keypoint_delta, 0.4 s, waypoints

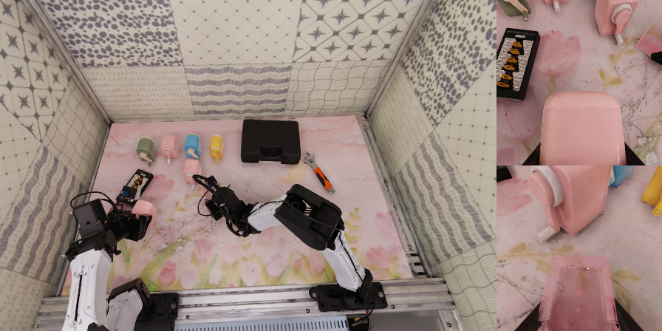R -123 887 441, -53 56 64, 77 0 64, 54. L -331 789 325, 18 74 65, 97 -2 -24, 54. Camera 906, 0 84 55, 100 0 0

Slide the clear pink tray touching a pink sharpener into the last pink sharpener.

R505479500512496511481496488 L527470536538491460595490494
